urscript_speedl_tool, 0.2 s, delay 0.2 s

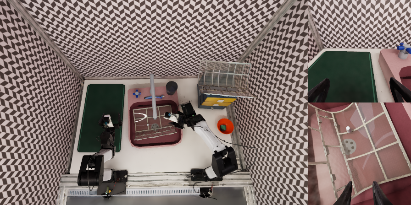R 106 1035 250, -60 79 12, 20 0 98, 30. L -285 1012 287, -5 11 99, 100 0 5, 93. Camera 1150, 0 94 35, 100 0 0

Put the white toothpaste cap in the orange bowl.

speedl(in_tool([0.085, -0.004, 0.085, 0.25, 0.05, -0.38]), a=5) # right
rq_move(176) # right
speedl(in_tool([0.000, 0.000, 0.000, 0.00, 0.00, 0.00]), a=5) # left
rq_move(0) # left
